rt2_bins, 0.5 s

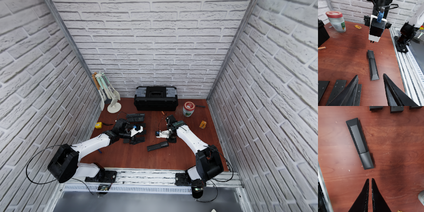R 245 -157 107, 9 23 -97, 100 -2 9, 6. L 233 31 149, 8 -88 -47, -98 -15 11, 55. Camera -112 -102 932, 63 2 -77, 3 -100 -1

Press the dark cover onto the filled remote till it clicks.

0 125 146 108 108 140 167 238 129 149 145 79 119 122 103
